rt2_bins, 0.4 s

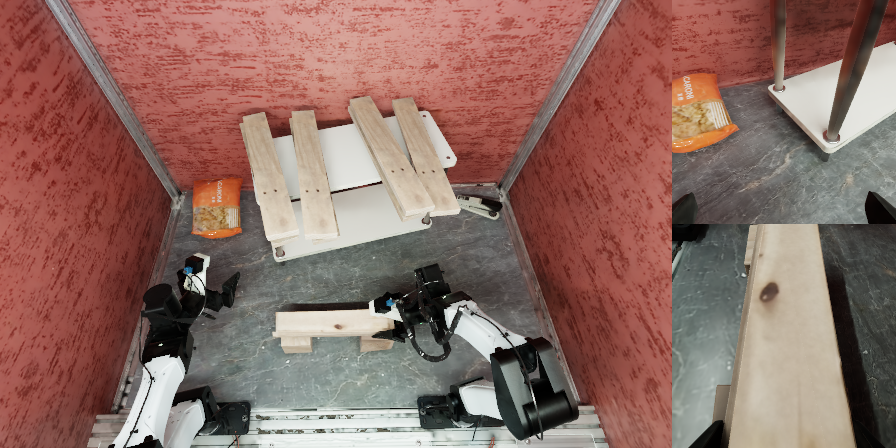R 202 -113 97, 1 82 -57, 100 1 2, 68. L 312 278 189, 89 -35 -29, -36 -93 1, 93. Camera -99 -18 1005, 56 0 -83, -3 -100 -2

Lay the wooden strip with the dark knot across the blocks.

0 128 128 128 129 128 128 1 128 129 128 128 128 128 0
